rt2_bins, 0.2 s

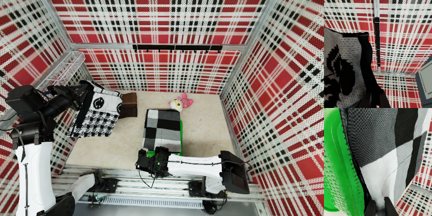R 169 -48 154, 73 -3 -68, 68 -11 73, 9. L 296 277 497, 91 -41 -11, 10 -3 99, 9. Camera -90 -62 862, 62 3 -79, 4 -100 0

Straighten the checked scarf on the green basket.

0 126 128 126 128 130 128 255 128 128 128 128 128 128 255
